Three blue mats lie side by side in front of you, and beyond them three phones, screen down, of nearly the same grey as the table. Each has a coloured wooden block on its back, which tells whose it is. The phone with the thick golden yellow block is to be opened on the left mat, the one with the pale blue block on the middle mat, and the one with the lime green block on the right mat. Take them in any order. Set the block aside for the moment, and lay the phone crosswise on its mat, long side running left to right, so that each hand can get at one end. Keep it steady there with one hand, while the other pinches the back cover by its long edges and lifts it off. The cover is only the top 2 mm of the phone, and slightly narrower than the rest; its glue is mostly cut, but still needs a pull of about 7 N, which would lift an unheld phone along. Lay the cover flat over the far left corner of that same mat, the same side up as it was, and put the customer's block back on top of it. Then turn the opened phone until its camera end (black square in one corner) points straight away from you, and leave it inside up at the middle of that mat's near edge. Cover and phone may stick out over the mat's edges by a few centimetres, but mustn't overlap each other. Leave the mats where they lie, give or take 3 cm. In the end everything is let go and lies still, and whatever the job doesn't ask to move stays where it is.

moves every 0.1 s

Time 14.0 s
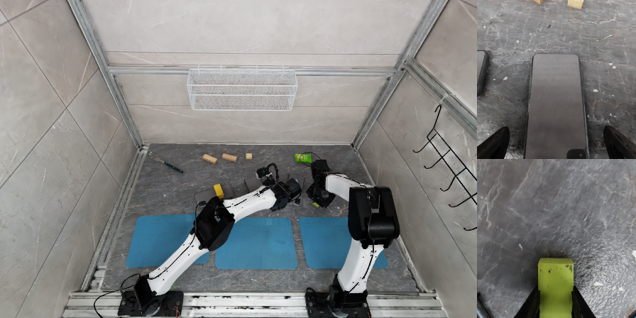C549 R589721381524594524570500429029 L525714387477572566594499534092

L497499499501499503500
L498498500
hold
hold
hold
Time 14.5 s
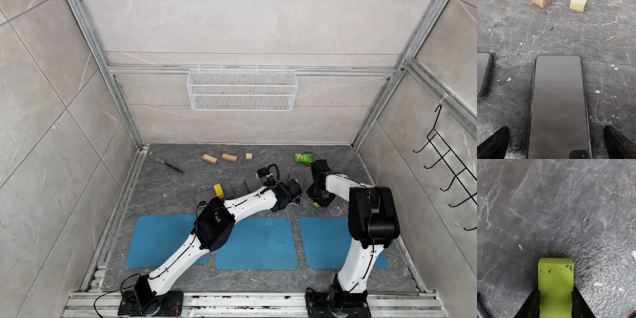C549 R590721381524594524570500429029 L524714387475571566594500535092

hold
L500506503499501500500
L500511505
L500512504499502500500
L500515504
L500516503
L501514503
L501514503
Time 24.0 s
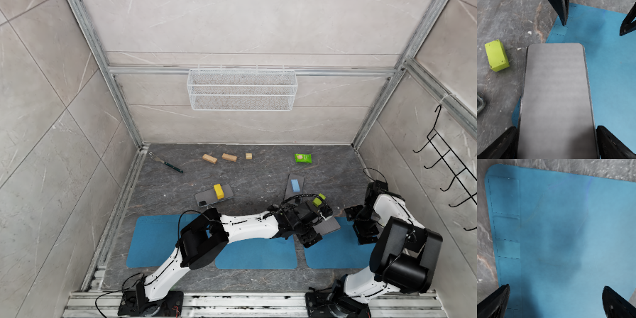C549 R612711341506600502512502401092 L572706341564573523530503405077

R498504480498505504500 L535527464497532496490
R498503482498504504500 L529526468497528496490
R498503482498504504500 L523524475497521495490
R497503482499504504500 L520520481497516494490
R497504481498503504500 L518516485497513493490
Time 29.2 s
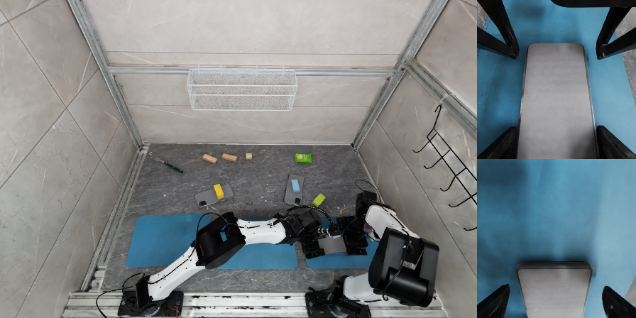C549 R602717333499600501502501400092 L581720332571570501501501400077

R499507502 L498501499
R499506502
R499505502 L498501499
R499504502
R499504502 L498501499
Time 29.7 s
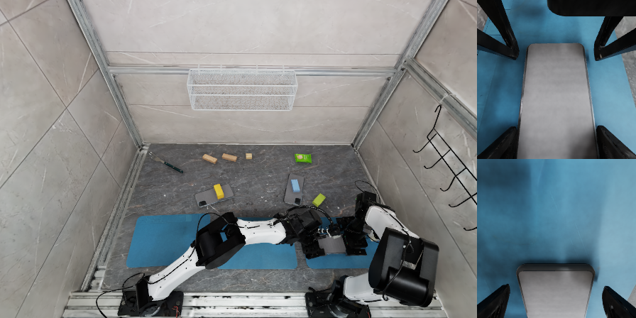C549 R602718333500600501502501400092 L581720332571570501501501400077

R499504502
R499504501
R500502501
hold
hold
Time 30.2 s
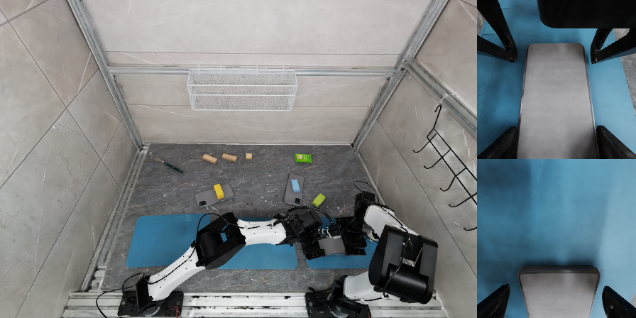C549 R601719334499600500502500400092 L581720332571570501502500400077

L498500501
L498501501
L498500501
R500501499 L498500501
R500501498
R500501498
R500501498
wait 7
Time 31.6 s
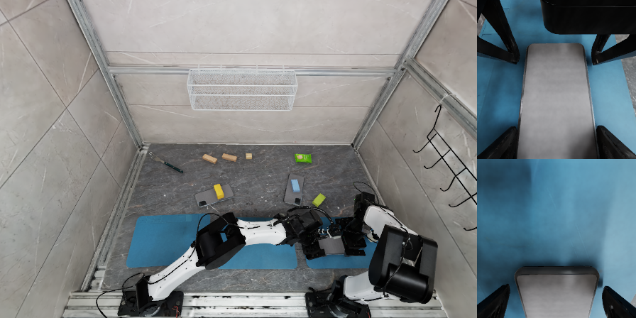C549 R601719333499600500502500400092 L581720332571570501502500400077

R500499499501500499464
R500499499501500499464
R500499499500500500480
R501499501500500500483
R501499501500500500483
R500499501500499500483
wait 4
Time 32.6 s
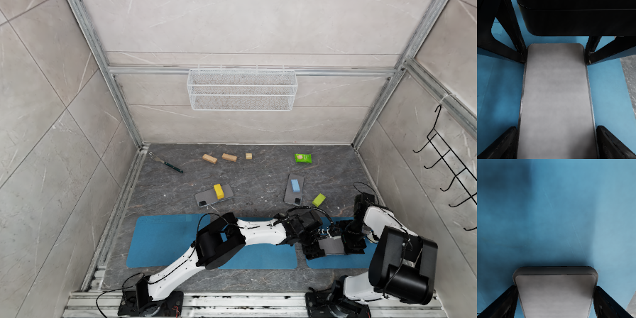C549 R601719333500600500501500400074 L581720331571570501501500400077

R500499501501500500519
R501499501501500500519
R500499501501500500516
hold
hold
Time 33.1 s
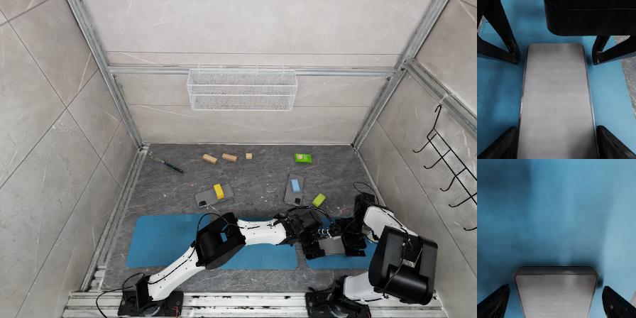C549 R601719333500600500502500400092 L581720331571570501501500400077

hold
hold
hold
R500499501
R500499501
R501499500
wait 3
R500499500499500500464
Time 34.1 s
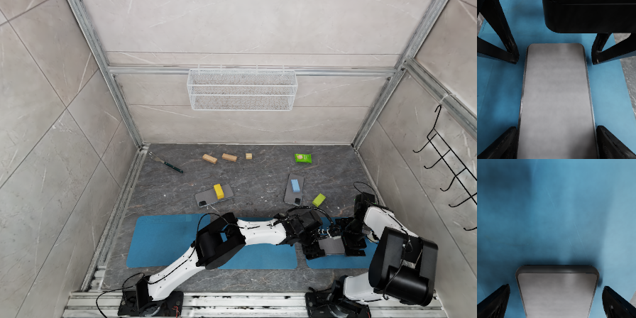C549 R601719333500600501502501400084 L581720331571570501501500400077

R500499500499500500464
R500499500499500500480
R500499502500500500488
R501499502501500500488
R501499502501500500488
R501499502
R500499503
R500499502
hold
R501499502
R501500502
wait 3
R500492501
R500485500
R500480501
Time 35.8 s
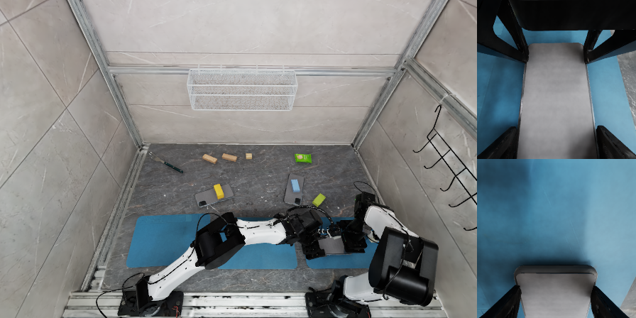C549 R601717332499600499502499400069 L581719331571570500501500400077

R500478502 L500503501
R500482501 L499506501
R499487500 L498510500
R498492500 L498511500
R498499497 L506500502
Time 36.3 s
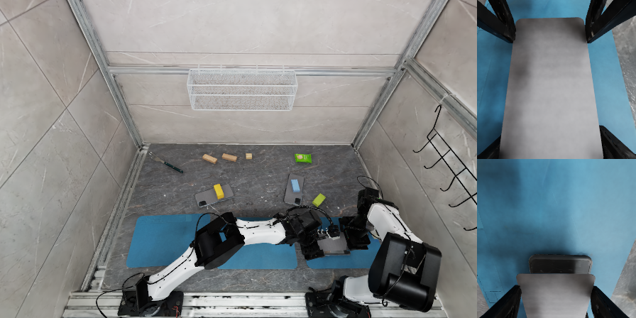C549 R601712333500600501503501400069 L580720331569572500500500400077

R498502497 L505500502
R498502497 L505499502
R498502497 L505499502
R499502497 L505499502
R499502497 L505499502
R499502497 L505499502
R499502497 L505499502
R499502497 L505499502
R499502497 L505499502
R499502497 L505499502
R499502497 L505499502
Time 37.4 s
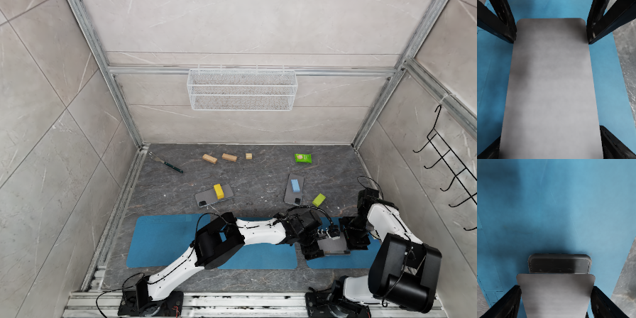C549 R601712333499600501502501400069 L580720331569572500500500400077

R499502498 L505499502
L505499502
L505499502
L505499502
R506500500 L505499502500499498517
R511500500 L505498502500499498517
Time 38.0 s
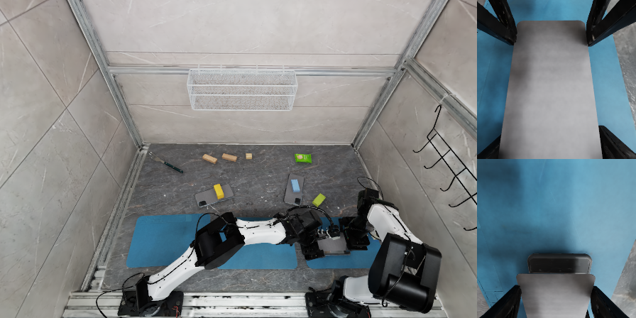C549 R601712333499600501501501400069 L580720330569572500500499400085

R515500500 L505498502500499498514
R516500501 L503499505
R516500503499497499490 L503485505
R517498506500496499490 L502471505
R517497508500496499490 L501458505
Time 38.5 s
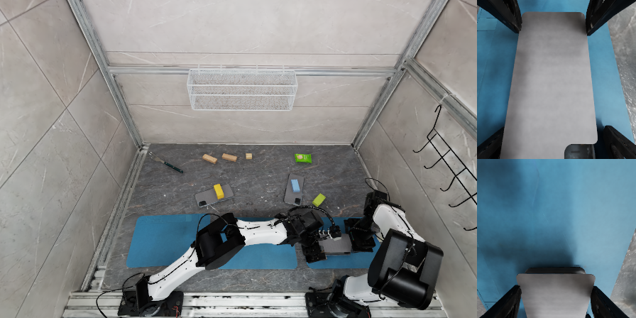C549 R606713332499600500500500400069 L580720330568573499500498400092

R516497508500497499490 L501445506501498498500
R515497507500497499490 L491442513502492498500
R514498506500497499490 L480441519502486499500
R511497508500497499490 L468446525502480501500
R508497510500497499490 L463445528503477502500
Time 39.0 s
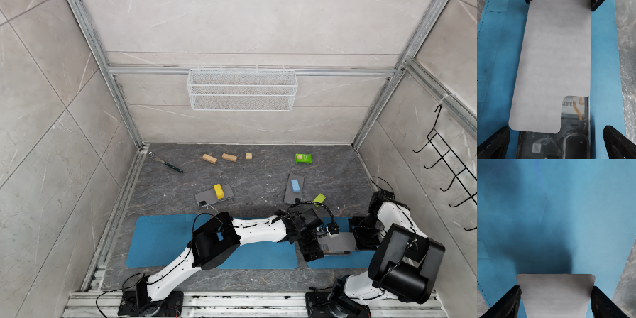C549 R610713333499600500500500400069 L574717331561579503511496401092

R502497513 L462446532503475501500
R498498514 L461451535503474501500
R495498515 L459456534502473502500
R493498516 L458459533502473502500
R493497517 L457459532501473502500
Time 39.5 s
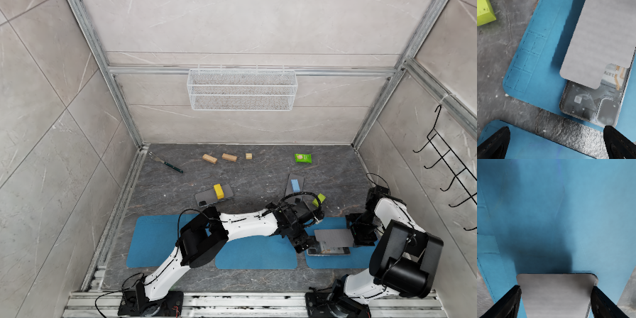C549 R608713337499600500502500400069 L560714340548586518539498408092

R493497517 L456459531501473502500
R493497517 L456458531500473502500
R493498516 L455459530500473502500
R493498515 L454461529499474502500
R492498515 L453462528499474502500
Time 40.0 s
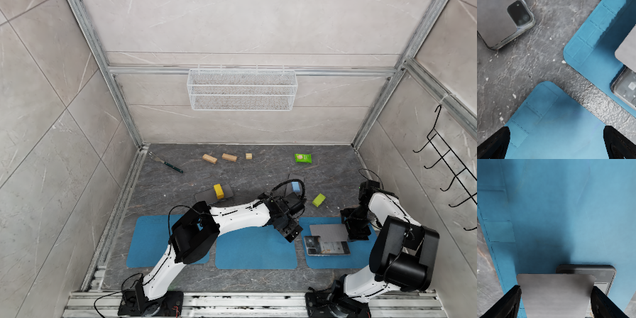C549 R605712342499600501502501400069 L545712349533591526564499423092

R492499515500502499490 L453462528499474502500
R492499516 L453461527499474502500
R492500516 L454460527499474502500
R492499517 L455458527499474501500
R492500517 L456457528499474500500
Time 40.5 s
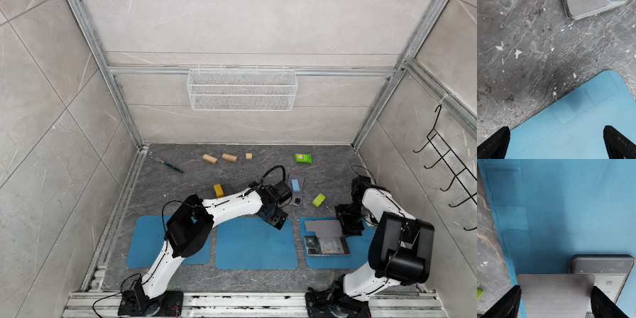C549 R601712346499600500502500400069 L529711358516595525584500446092

R493500517 L455459527498474500500
R493502517 L454461525498474500500
R493502517 L454463524497475500500
R492503517 L453467522496475501500
R492503517 L453469521496475500500
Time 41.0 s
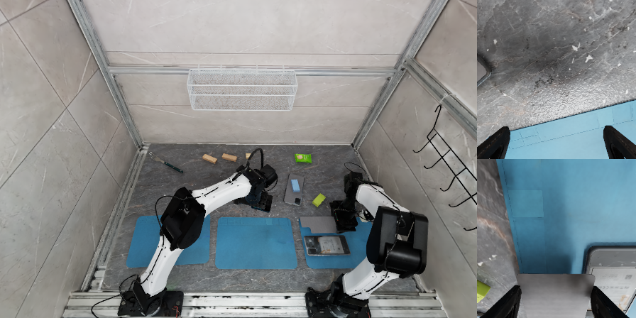C549 R597714351499600500501500400069 L513707369506597522597500475092

R493505516 L454473519495475500500
R494506515 L454479516493476500500
R495509514 L455480516492476500500
R495510514 L455483516491476500500
R496511514 L454487514490476500500
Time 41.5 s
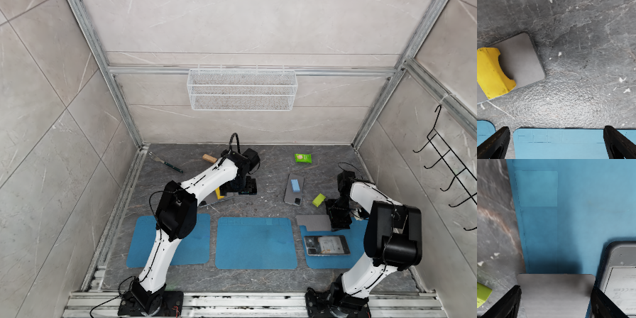C549 R594717354499600500501500400069 L498703379501599514600498506092

R496512513 L454488512490477500500
R498508511 L466487504493484500500
R498506508 L470488503494485499500
R499505506500501499490 L473488502494486499500
R499505505 L474489504495486498500
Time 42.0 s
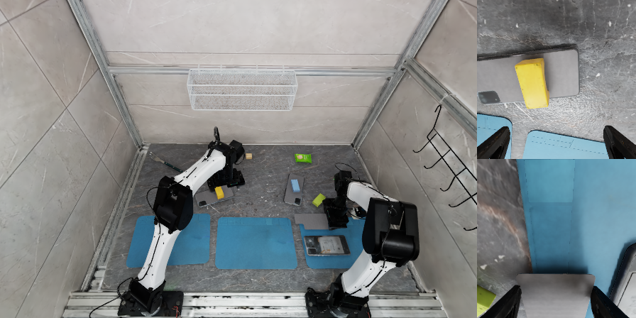C549 R593719356499600501500501400069 L487704384499600506597499526092

R499505504 L479489502496490499500
R499505503 L481492500497492499500
R499504502 L486493499498494500500
R499504502 L488495499498494500500
R499504501 L489496499498495500500
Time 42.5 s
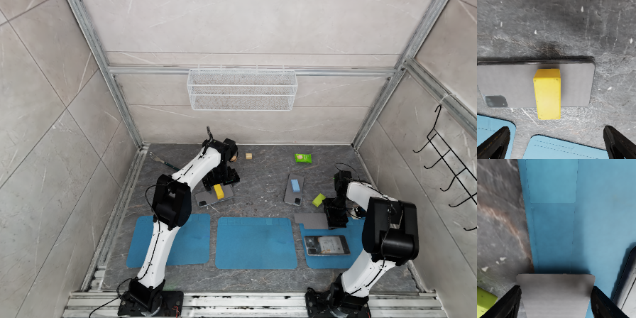C549 R593720357499600502499502400069 L482707386500600501594499535092

R499504501 L489497499499495500500
R499503501 L487495500500495499500
R500501502 L488494500500496499500
R500502502 L490493499500497500500
R500502502 L493492499
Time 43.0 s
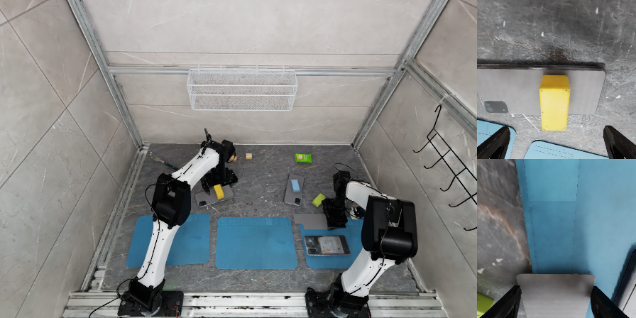C549 R593720357499600500500500400069 L480709387501600499592500539092

R500502501 L494491498
R500502501 L494491498
R500502501 L494491497
R500502501 L494491497
L493491497
L493491496
L494491497
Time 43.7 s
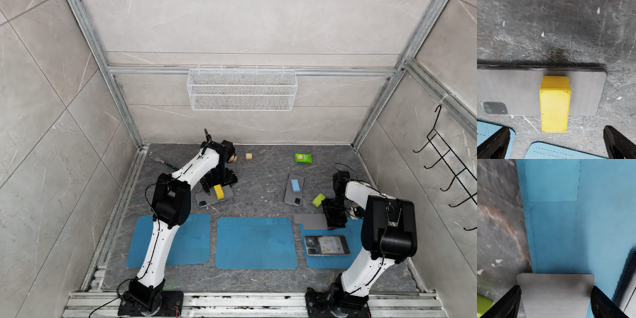C549 R593721357499600500500500400069 L480710387501600499592500539092

L495490498
L496488499
L497488499
L498489499
L499490499
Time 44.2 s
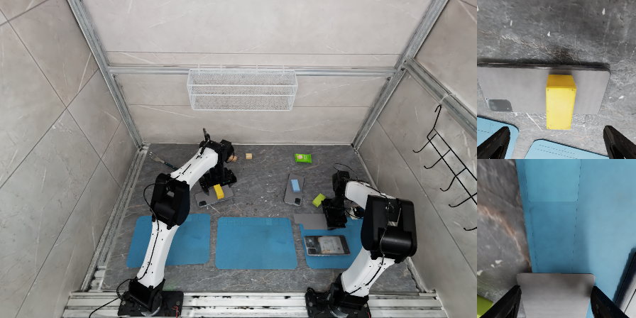C549 R593721357500600500500500400069 L479708386501600499592500540092

L499494500
hold
L499502500
L500503500
L500503500
L500503500
L500503500
L500502500
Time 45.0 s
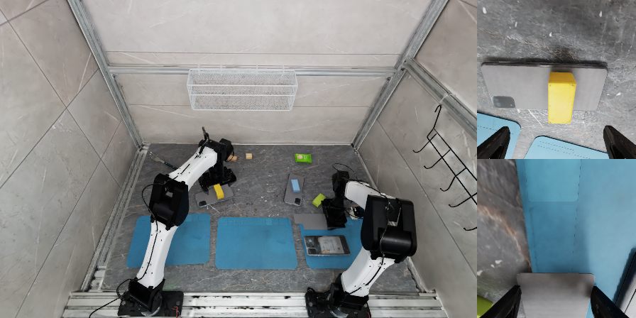C549 R593721357500600499500499400069 L479707386500600500592500540092

L501502501
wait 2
R500500499500500501525 L500508507500503500464
R500499499500500501525 L499515514500505500464
R500499498499500500518 L499519514500505500480
R500501491496500500500 L499523511500504500500
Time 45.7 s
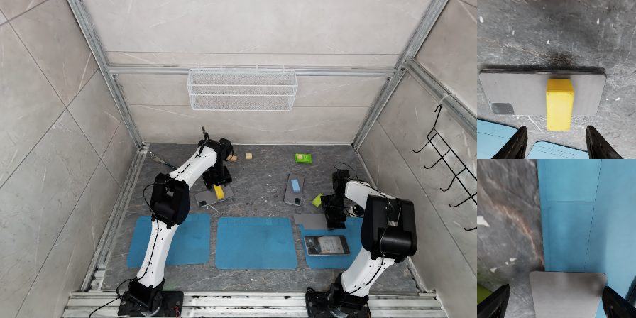C549 R593720359500600503500503400092 L478709388501600500592499539056

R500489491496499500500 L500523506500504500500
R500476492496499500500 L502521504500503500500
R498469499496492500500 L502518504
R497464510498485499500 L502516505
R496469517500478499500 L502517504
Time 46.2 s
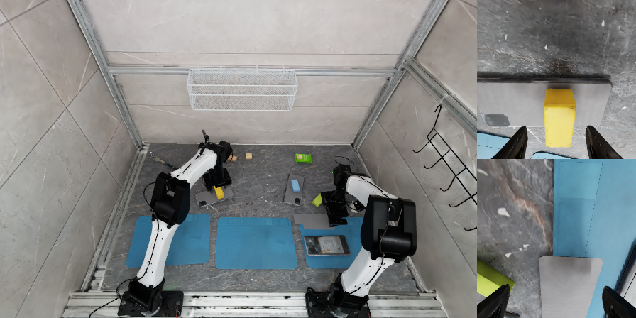C549 R592714362499600503506503400092 L478712389501600501592499538056

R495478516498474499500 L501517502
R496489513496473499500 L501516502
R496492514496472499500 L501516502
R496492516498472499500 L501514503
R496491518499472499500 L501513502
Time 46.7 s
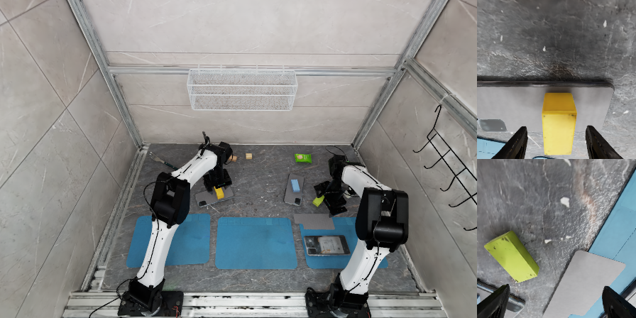C549 R590712370499600501535501406092 L478714389501600501592498538056

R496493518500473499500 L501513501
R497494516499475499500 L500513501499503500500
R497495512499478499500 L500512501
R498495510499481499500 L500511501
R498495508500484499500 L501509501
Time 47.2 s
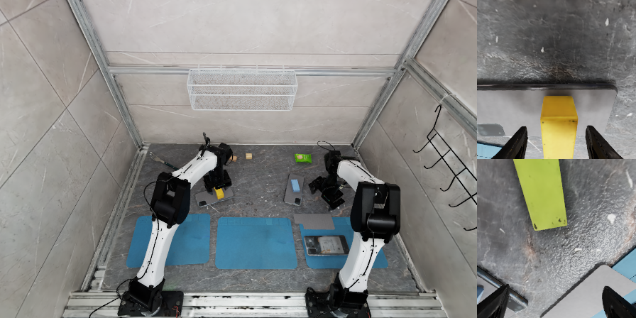C549 R589714376499600500557501418092 L478716389501600501593499536056

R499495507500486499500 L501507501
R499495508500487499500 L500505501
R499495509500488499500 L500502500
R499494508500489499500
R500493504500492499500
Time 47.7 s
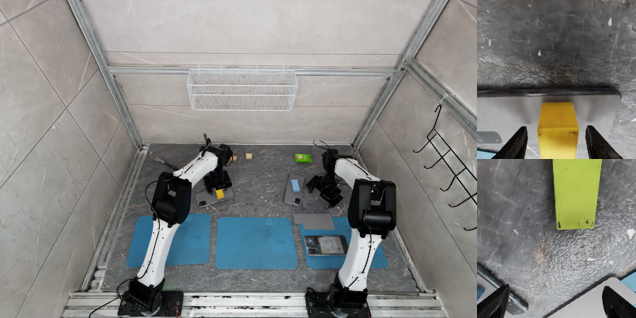C549 R588715379499600500566501425092 L478717389501600501594499535056

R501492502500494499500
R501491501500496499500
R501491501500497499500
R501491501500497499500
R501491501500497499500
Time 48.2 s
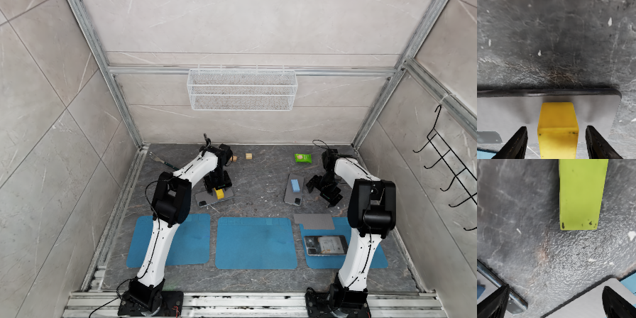C549 R588715380499600500568501427092 L478717389501600501594499535056

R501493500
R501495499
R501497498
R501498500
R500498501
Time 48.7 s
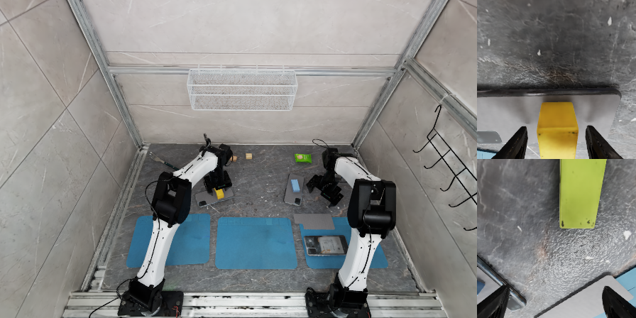C549 R588714379499600499570500428092 L478717389501600500594499535056

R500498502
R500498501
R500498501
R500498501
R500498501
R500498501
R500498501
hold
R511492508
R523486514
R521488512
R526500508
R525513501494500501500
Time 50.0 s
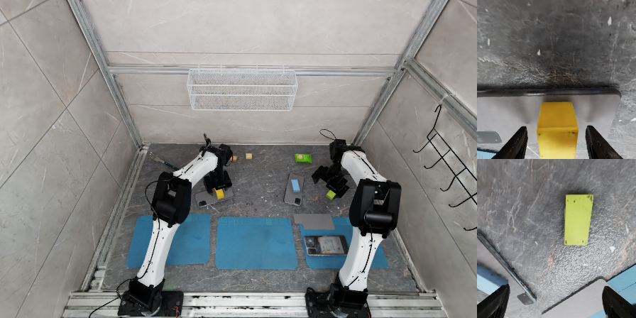C549 R594706386500600505569504428092 L478717389501600500594499535056

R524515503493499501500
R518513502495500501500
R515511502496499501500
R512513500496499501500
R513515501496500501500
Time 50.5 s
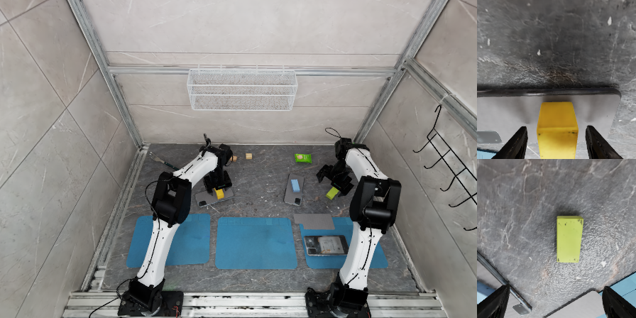C549 R599708389500600504570503428092 L478717389501600500594499535056

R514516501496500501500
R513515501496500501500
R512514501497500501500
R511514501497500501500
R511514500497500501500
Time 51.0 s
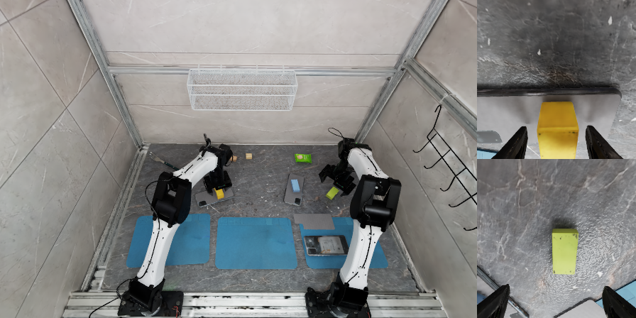C549 R603709390500600504570502428092 L478717389501600500594499535056

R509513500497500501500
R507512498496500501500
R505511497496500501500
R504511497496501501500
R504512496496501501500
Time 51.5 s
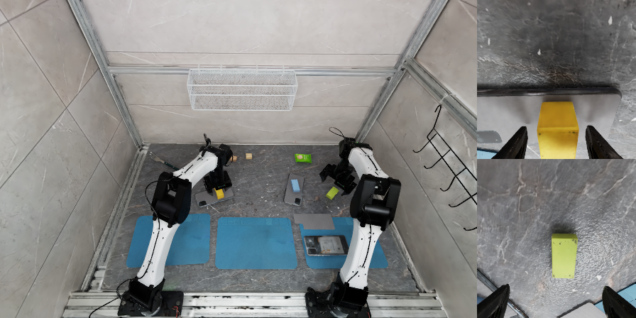C549 R604709391500600503570502429092 L478717389501600500594499535056

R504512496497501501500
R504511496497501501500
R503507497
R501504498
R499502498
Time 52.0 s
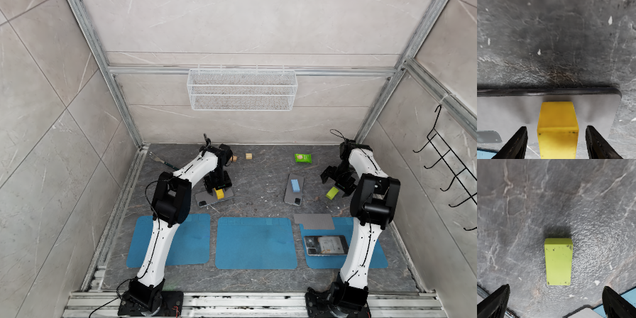C549 R605712390500600501569501428092 L478717389501600500594499535056

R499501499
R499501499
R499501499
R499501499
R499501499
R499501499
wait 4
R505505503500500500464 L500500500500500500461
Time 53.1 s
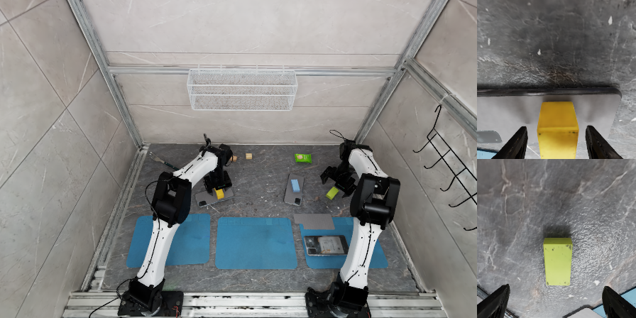C549 R605712390500600500569500428084 L478717389501600500594499535047

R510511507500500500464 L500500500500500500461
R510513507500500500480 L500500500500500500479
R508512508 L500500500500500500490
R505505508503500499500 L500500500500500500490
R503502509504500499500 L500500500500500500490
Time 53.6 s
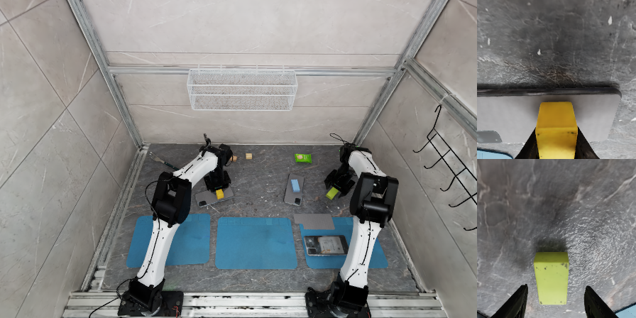C549 R607718390499600498569499428056 L478717389501600500594499535028

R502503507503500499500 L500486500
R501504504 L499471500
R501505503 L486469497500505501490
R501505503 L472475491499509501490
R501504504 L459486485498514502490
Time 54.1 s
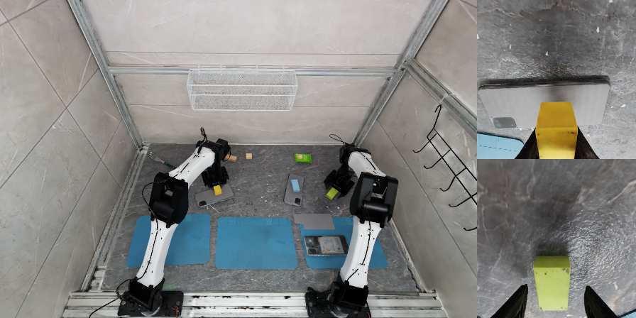C549 R607719390499600498569499428056 L474711389501600500595499532028

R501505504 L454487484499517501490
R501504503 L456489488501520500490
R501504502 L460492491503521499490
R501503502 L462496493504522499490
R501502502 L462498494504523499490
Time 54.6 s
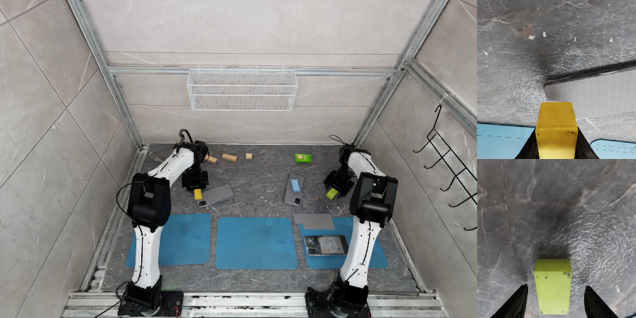C549 R607720391499600499569500428056 L455709383500600496599500514028

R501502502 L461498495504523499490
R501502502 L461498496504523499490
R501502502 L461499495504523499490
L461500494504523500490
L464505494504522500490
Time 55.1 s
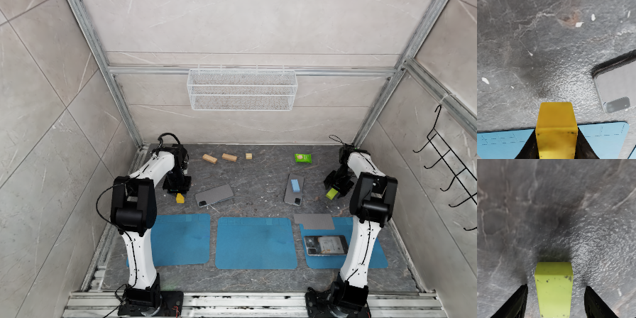C549 R607720391499600499569500428056 L438710379501600496600499492028

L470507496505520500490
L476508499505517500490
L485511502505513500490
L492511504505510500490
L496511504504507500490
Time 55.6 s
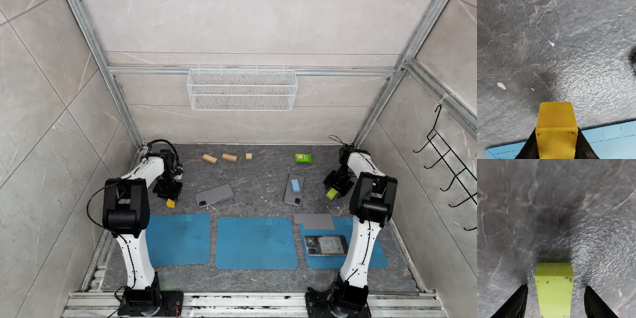C549 R607720391499600499569500428056 L430715377501600497597498477028

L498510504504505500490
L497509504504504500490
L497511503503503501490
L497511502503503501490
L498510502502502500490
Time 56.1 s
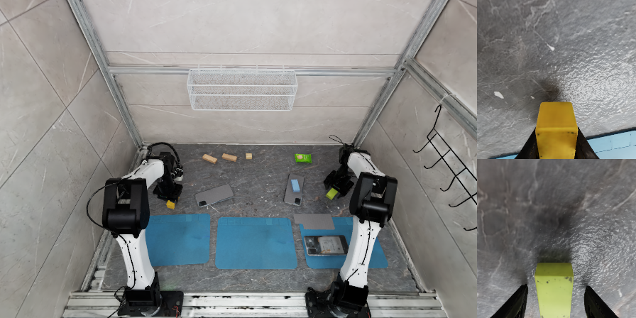C549 R607720391499600499569500428056 L430718377501600499597498474028

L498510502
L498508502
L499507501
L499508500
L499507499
